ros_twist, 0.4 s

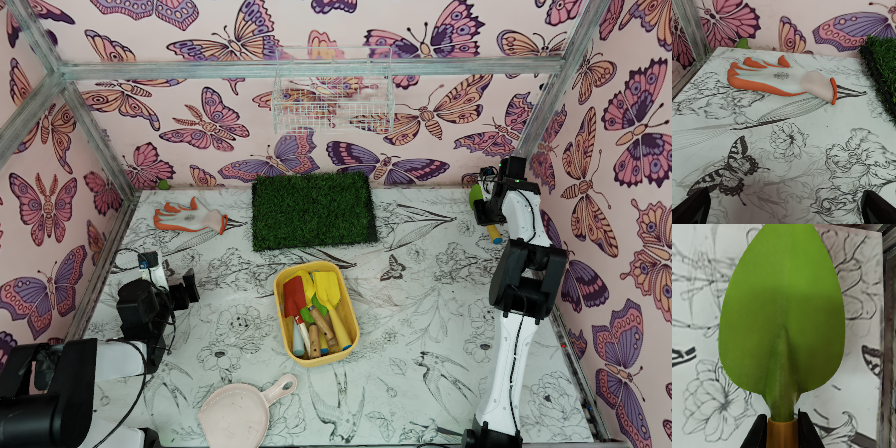R 584 -463 51, 46 -11 -88, 4 -99 14, 18. L 386 334 95, 93 9 -36, 10 -99 3, 90. Camera -107 -40 888, 63 -1 -78, -2 -100 0

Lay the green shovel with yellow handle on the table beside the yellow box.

right_twist: {linear: {x: -0.002, y: 0.002, z: -0.055}, angular: {x: -0.01, y: 0.00, z: 0.00}}
right_gripper: {position: 0.000}
left_twist: {linear: {x: 0.000, y: 0.000, z: 0.000}, angular: {x: 0.00, y: 0.00, z: 0.00}}
left_gripper: {position: 0.090}
